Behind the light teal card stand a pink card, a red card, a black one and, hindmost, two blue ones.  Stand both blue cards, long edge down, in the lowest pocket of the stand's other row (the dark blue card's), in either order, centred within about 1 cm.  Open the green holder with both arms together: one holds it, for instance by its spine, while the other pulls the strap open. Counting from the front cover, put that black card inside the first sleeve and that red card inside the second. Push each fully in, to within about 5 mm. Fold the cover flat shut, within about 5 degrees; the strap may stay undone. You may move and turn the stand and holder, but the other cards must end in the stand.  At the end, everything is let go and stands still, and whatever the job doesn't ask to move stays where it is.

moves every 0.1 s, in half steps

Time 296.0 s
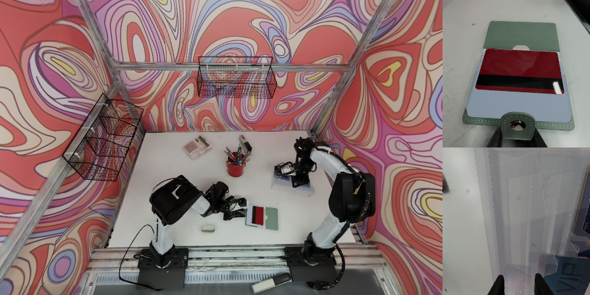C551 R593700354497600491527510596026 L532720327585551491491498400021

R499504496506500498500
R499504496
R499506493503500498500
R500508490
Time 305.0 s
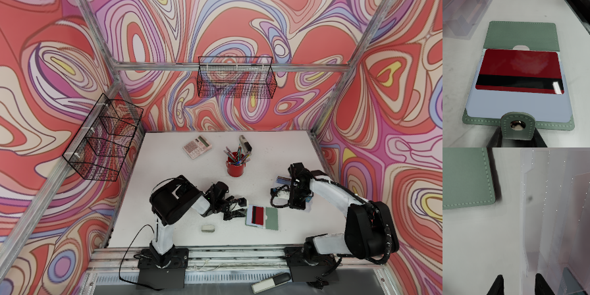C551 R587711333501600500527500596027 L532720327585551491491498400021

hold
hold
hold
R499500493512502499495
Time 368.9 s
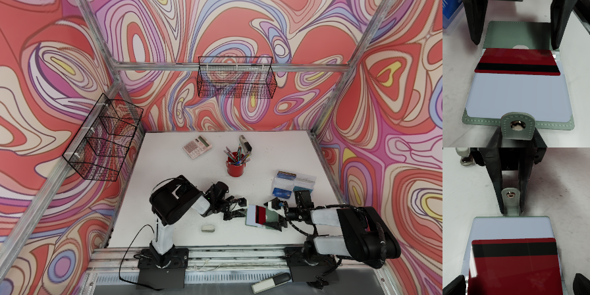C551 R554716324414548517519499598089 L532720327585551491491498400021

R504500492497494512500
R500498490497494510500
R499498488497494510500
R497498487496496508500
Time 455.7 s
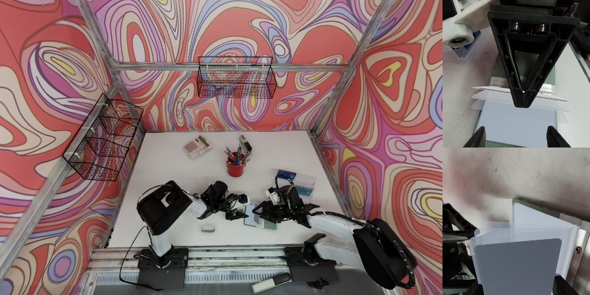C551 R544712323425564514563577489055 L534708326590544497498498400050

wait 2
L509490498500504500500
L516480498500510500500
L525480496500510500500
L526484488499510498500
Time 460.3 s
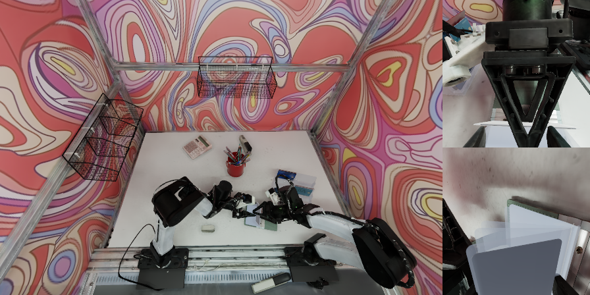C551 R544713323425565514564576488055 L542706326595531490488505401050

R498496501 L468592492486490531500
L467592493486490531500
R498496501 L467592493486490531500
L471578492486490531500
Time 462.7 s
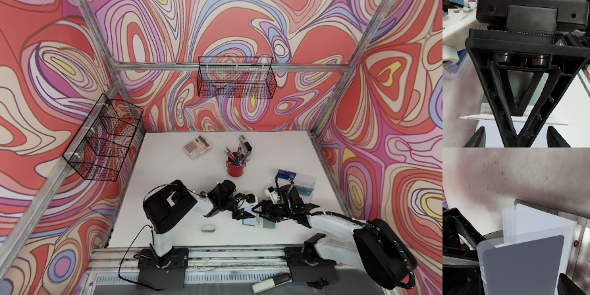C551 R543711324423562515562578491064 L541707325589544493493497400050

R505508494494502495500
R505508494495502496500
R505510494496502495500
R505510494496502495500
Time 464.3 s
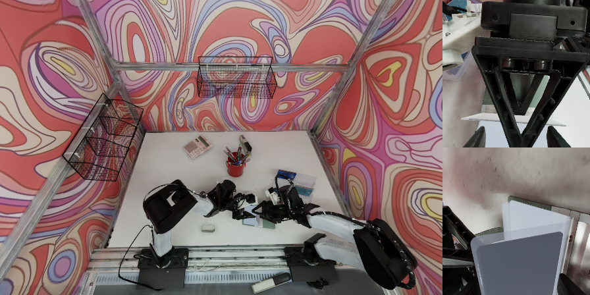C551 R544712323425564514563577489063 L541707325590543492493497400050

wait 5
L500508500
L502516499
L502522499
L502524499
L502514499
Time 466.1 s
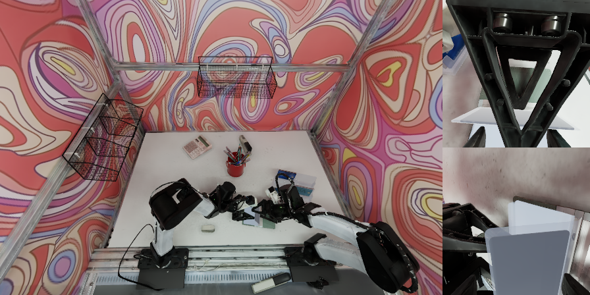C551 R544709324425564515563577489075 L541711325590544492493497400050

R517448499496500495519
R539456505492498486510
R565474508484498477500
R585488505478498469500
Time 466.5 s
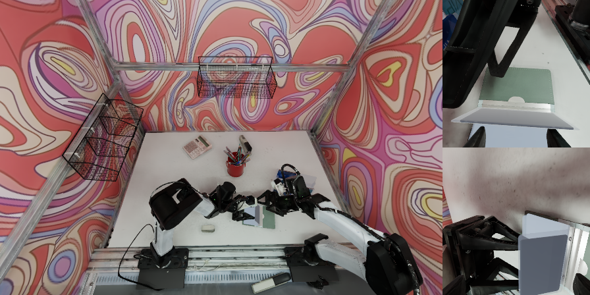C551 R550700330429568519567573488089 L541711325590544492492497400050

R563504487478494474500
R564508481478490474500
R571506483477492470500
R586496499477494467500
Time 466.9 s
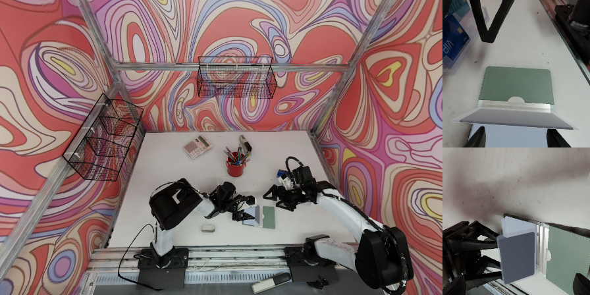C551 R560698334438578514576563483089 L542711325590544492492497400050

R565496495482494474500
R567500488479494473500
R572500485477494470500
R586494499477498467500
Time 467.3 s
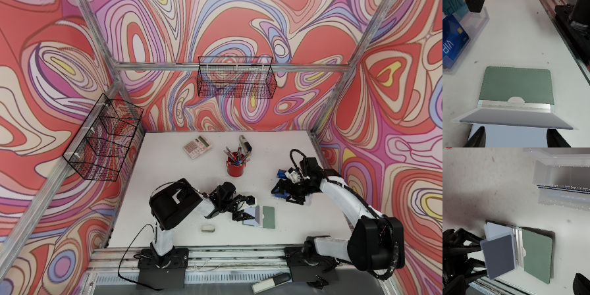C551 R571695338449586510583552481089 L542711325590544492492497400050

R565496492480496475500
R564498488478496474500
R570498486475496471500
R584490498474498467500
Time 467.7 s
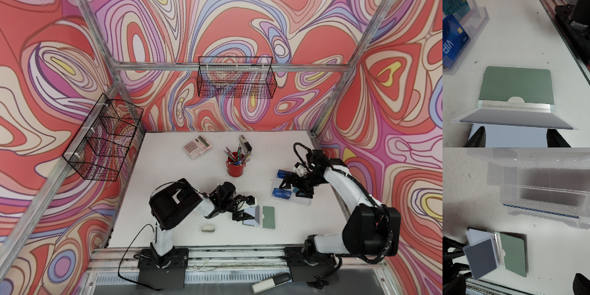C551 R581692342461592506589539479089 L542711325590544492492497400050

R565494492478498474500
R566496487478498474500 L509500498501496504500
R570496486474500472500 L516502498500494510500
R585490495473502468500 L523504497501492514500
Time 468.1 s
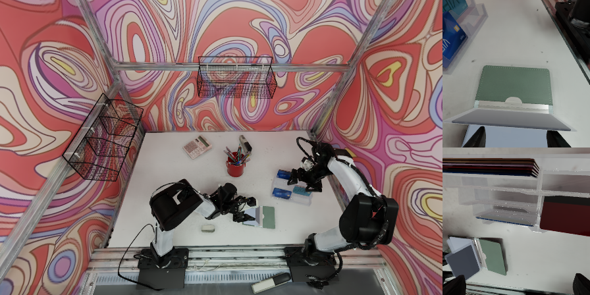C551 R592690347474596502594526477089 L543712324588546493493498400050

R586496504473502465500 L532500503500490520500
R582506502472500464500 L539498505501488524500
R558526493473500468500 L545500503502490532500
R538542491475500471500 L547504502500492536500
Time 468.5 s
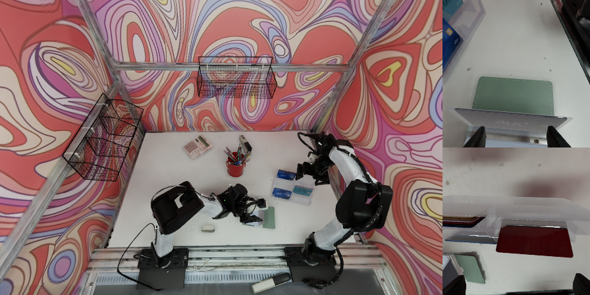C551 R602690352488599497596511475089 L549711323584553495495499400050

R521534481480502480500 L541518501498492537500
R511524481485502487500 L531534501495494536500
R504514479487504493500 L514552499494494535500
R500512477488504497500 L503564498492494532500
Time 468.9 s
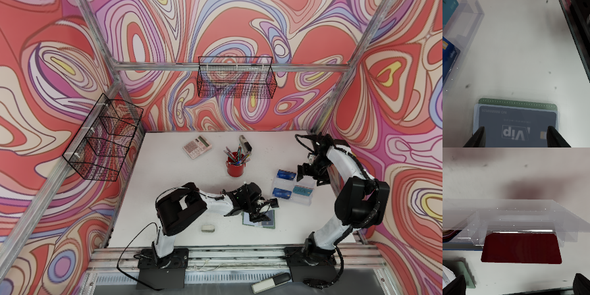C551 R605692352495600493597503476089 L558710322577564497496501400050

R500512477488504497500 L500556497495494526500
R498512478488504497500 L506544501496496521500
R497512480489504499500 L510536503497496515500
R496512482490502500500 L506528505497496512500
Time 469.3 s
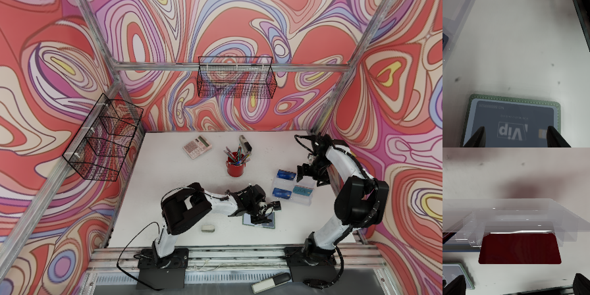C551 R605693352497600492597501474089 L559714322572569498497500400050

R498508484491502502500 L504530502496498511500
R499504488 L504532502496498508500
R499500493 L506534501496498505500
R499500496 L506530501496498505500
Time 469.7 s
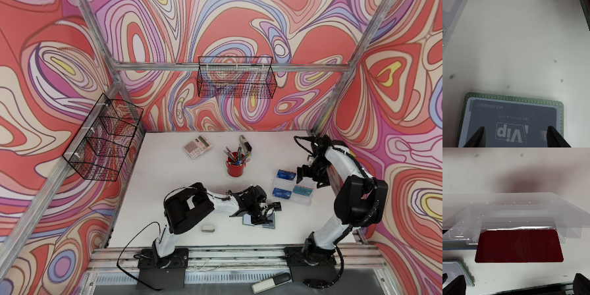C551 R605694350496599488596501474089 L559716322570571498497500400050

L507522502
L505516504
L506514505
L506514505
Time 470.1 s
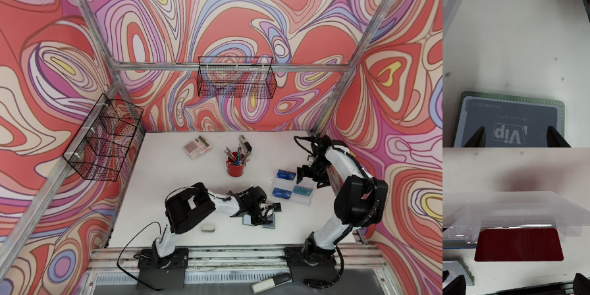C551 R605694350496599488596500474089 L559718321570572497497499400050

L506510505
L505504504
hold
hold
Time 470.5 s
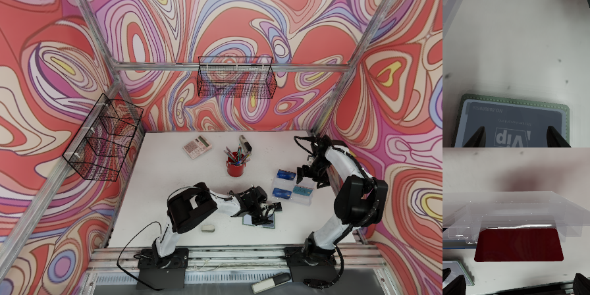C551 R605694350496599488596500474089 L560719322570572498498499400050

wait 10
R501502502 L478480507498510501495
R501506502 L458460515500522503495
R502508503 L451452512498526501500
R501510504 L430446511500522503500
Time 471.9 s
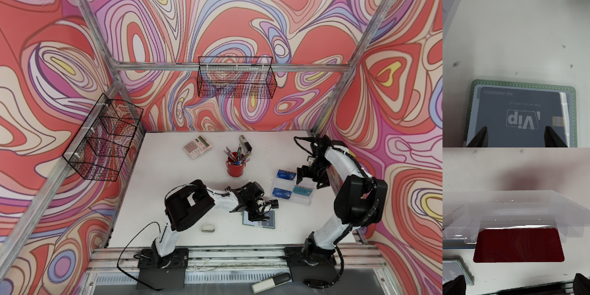C551 R605695350496599487596500474089 L555718325567574494494497400046

R501510507 L423442502501518502500
R502510509 L427444494501516502500
R503510510 L416458489501514504500
R503510510 L409468490499512506500
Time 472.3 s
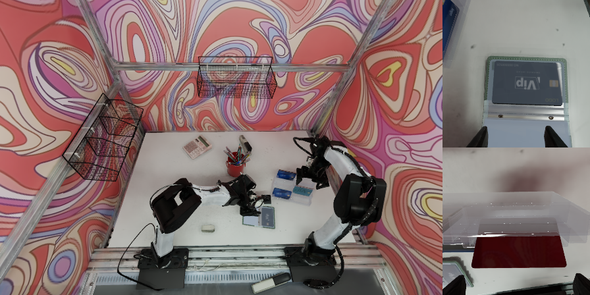C551 R605696350496599486596500474089 L545712328565576493490499400046

R502510509 L407476491498510507500
R502508509 L417478491499510508500
R501504507 L432484487499510508500
R502502509 L441490483497510510500
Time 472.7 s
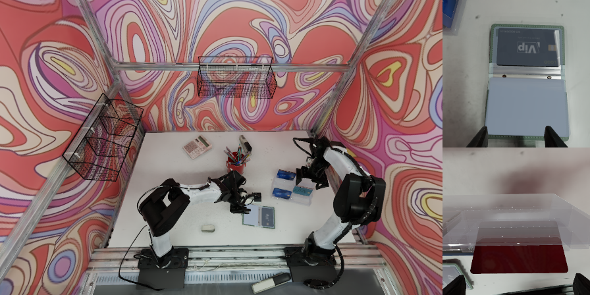C551 R605697350496599487596500474089 L534710330561579493490499401046

R502502506 L448494482497510510500
R502502506 L458498485499508511500
R501500504 L465502484500506510500
L470502488501506512500
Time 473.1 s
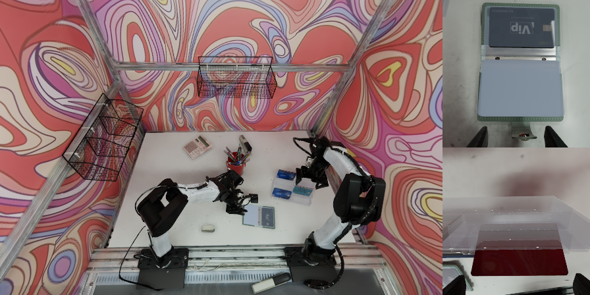C551 R605697351496599487596500474089 L530711329556582491488497401046

L473504491501504512500
L474506492501504512500
L477506493503504513500
L481506495503504510500
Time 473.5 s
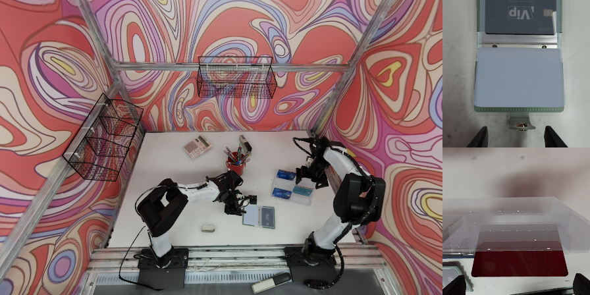C551 R605697351496599488596500474089 L527713329551585492488498401046

L484502495501502507500
L489498496
L491498495
L492496493
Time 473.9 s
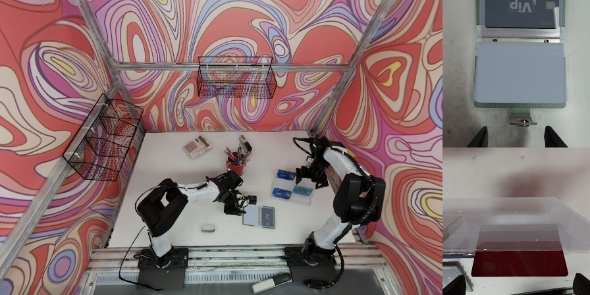C551 R605697351496599488597500474089 L526714329550586493488498401046

L492496493
L492496493
L494496495
L498494497
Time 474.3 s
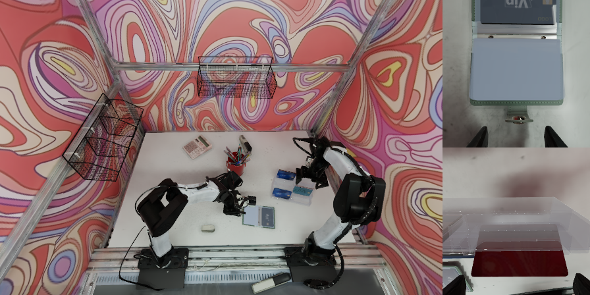C551 R605697351496599488597500474089 L525714328548587491487497401046

L499494498
L502492499
L503492500
L503492500
L503492500
L503492500
L503492500
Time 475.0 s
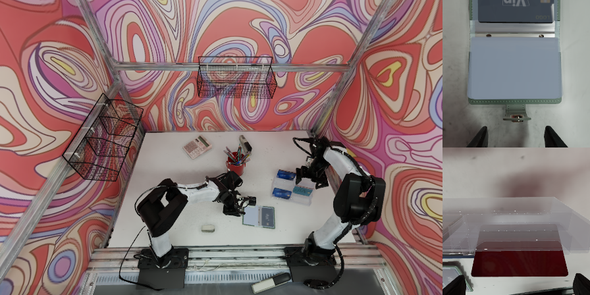C551 R605697351496599488597500474089 L525714328548587491487497401046

L503494500
L502496499
hold
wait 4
R501504502
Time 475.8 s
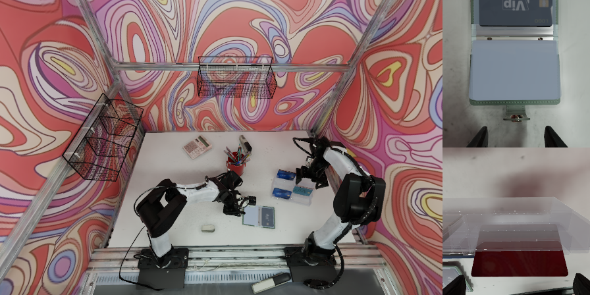C551 R605697351496599488597500474089 L525713328549587491486498401046

R501506502
R501510502
R501512504
R502514509
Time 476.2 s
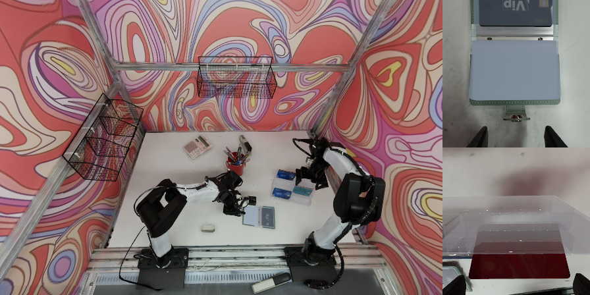C551 R605698350496599487597500474089 L525713328549587491486498401046

R503514510
R503516510
R502518509
R502516506
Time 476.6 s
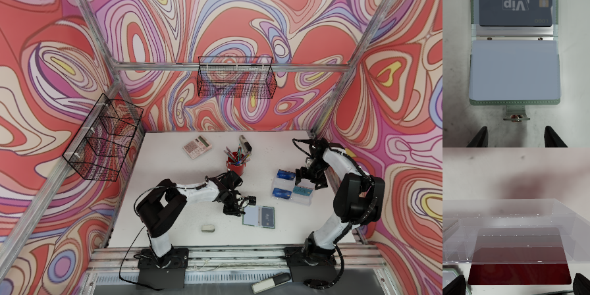C551 R605699351496599488597500474089 L525713328549587491486498401046

R502512506
R502510506
R502510506
R502510506
R502510506
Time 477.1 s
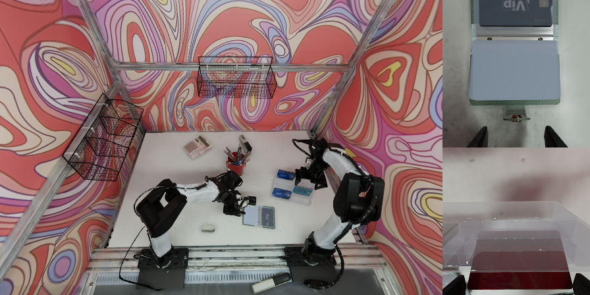C551 R605700351496599488597500474089 L525713328549587491486498401046

R501508504
R501504502
hold
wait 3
R500498500 L504514502501500507495
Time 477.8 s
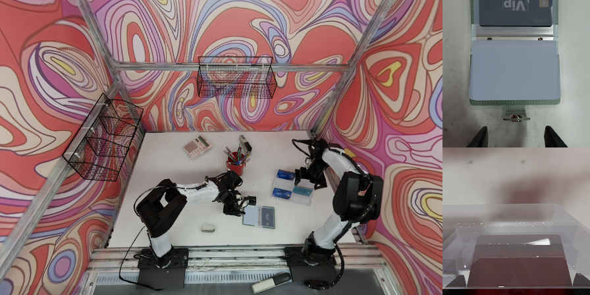C551 R605701352496599488597500474089 L525713328549587491486498401045

L510526503502500516495
R501498502 L509536505502498516500
R500496503 L510548503501498514500
R500498503500500500495 L506546501500496513500
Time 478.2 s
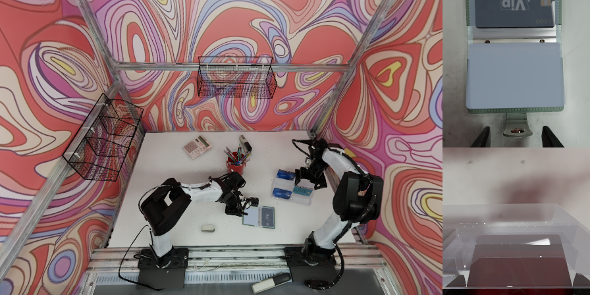C551 R605701352496599488597500474088 L527716328546588491485498401041

R500498503500500500495 L511538504500496510500
R500496503502500499490 L508528504502496509500
R500498503502500499492 L506522505502496506500
R500498503500500500494 L505516509502496506500
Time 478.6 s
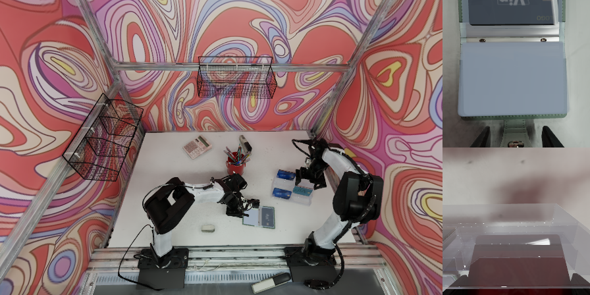C551 R605701352496599488597500474084 L528718327545589491485497401041

R500498503500500500495 L503516508502496506500
R500498503500500500495 L502516506502496506495
R500498503500500500505 L502516506502496506495
L502514506501498504490
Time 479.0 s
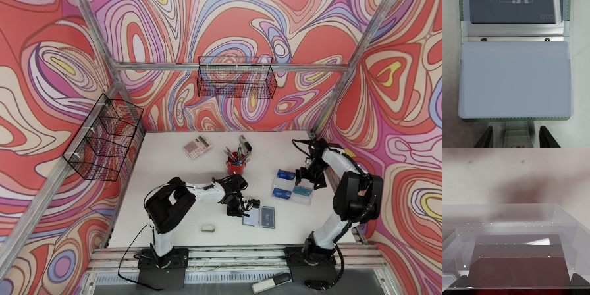C551 R605701352496599488597500474084 L528719327544589492486498401037

L502510506500498503490
L501504504501498502490
L501500502500500500490
L500500500500500500490
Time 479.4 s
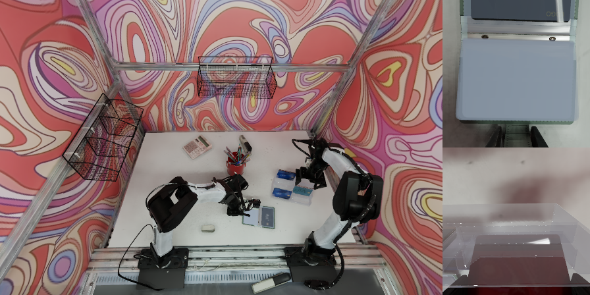C551 R605701352496599488597500474084 L528720328543590493487498401022

L500500500500500500490
L500500500500500500490
L500500500500500500495
L500500500500500500495
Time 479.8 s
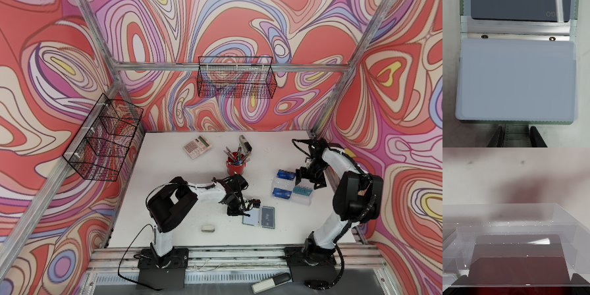C551 R605701352496599488597500474084 L528720328543590493487498401021

R499488498 L500500500500500500495
R499478496 L500500500500500500505
R499466493
R499460488
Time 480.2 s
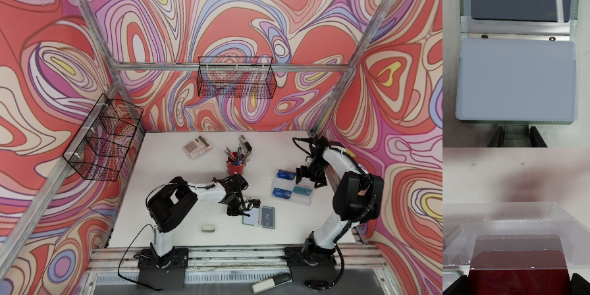C551 R605698352496599488597500474084 L528720328543590493487498401021

R496452485 L499500498497500487500
R495446481 L497500500497500477500
R496450478 L498500497496502475500
R497452477 L496500495496502475500
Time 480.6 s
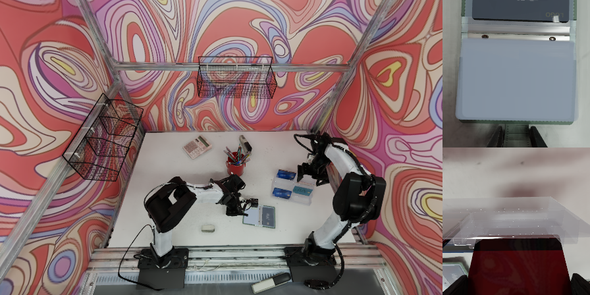C551 R605693352496599488597500474084 L529720328550586492488498401021

R497456477 L496498495497502477500
R497458480 L496498495497502477500
R495462481 L496498495497502480500
R495464481 L496498495498502481500
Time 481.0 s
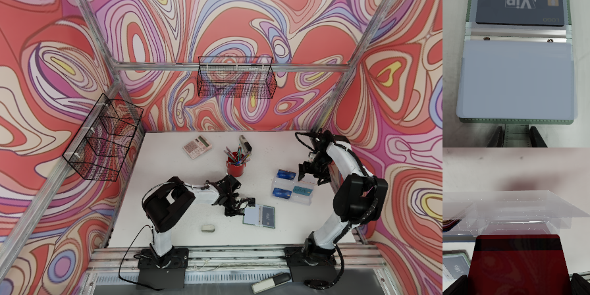C551 R605689352496599487597500474084 L529720328558581491488498401021

R496468482 L498498494499502486500
R498474484 L496498495497502477500
R498478484 L496498495497502467500
R499482486 L494498495495502458500
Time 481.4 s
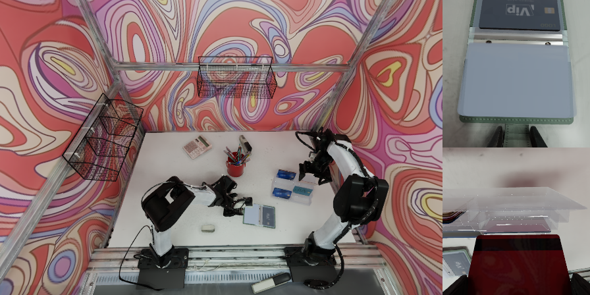C551 R605688351496599486597500474084 L529720329567573490488498401021

R497482487 L494498495496502455500
R499482488 L495498494494504454500
R497484490 L498496494493504452500
R498492491 L498496494496504465500
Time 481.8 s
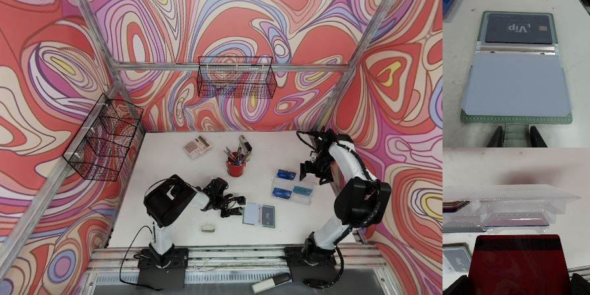C551 R605686350496599488597501474084 L528720329580559489488498401021

R499500496 L499496493496504478500
L498498491497502490500
L495498491498502494500
L494498489496502495500
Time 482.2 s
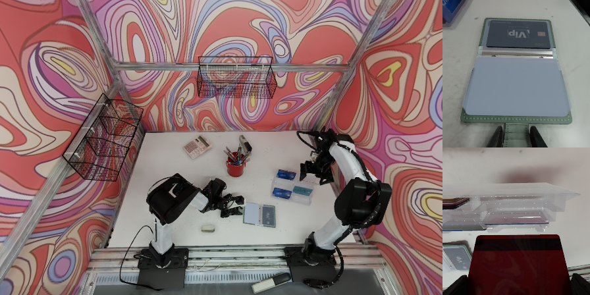C551 R605685349496599488597501474084 L528720329584553489488499401021

L494498489496504495500
L495498491498504497500
L497498492
L498500494
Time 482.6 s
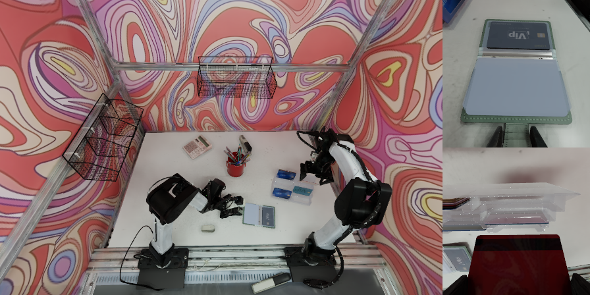C551 R605685349496599488596501474084 L528720328585552488487497401021

L499500496
hold
hold
hold
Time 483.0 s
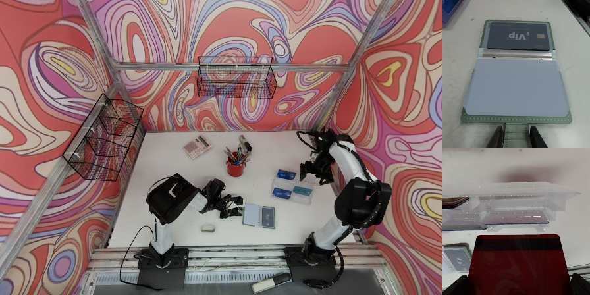C551 R605685349496599488596501474084 L528720328585551487487497401021

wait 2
R493494491505488509500
R486486478508474517500
R477482470512464526500
R469476471516458531500
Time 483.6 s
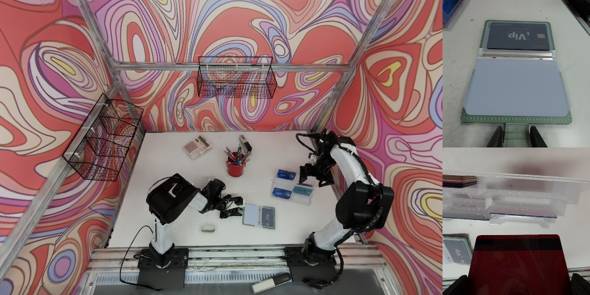C551 R603685346491599489598507483084 L528720328585551487486498401021

R464482473519456531500
R456490473520454532500
R453498476523452533500
R454500483527454532500
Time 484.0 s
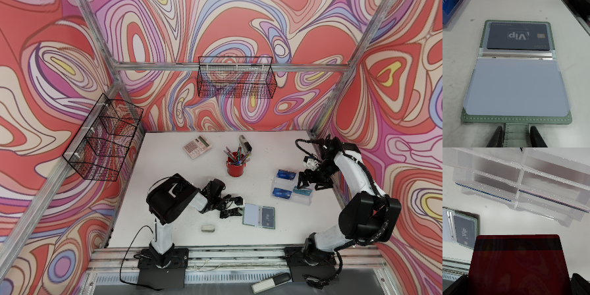C551 R598684341481598492598519501084 L528720328585551487486498401021

R453502488530454532500
R451504492531454534500
R451504492531454534500
R449506494533454533500
